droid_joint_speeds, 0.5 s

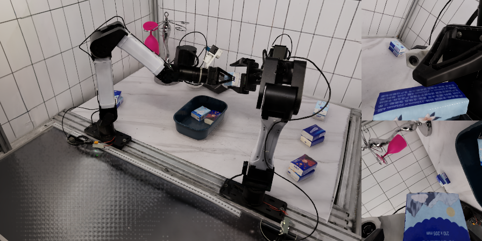R joints 14 84 58 -11 -60 83, 321 -75 232, 18 93 -31, -48 -19 -85, 75. L joints -44 93 48 37 16 -28, 317 -64 221, 50 -86 -13, -71 -49 50, 65. Camera -589 -391 718, 69 41 -59, 52 -86 1

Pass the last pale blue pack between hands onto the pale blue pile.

[0.01, 0.01, 0.00, 0.01, 0.00, 0.01, 0.15, 0.00, 0.00, 0.00, 0.00, 0.00, 0.00, 0.39]
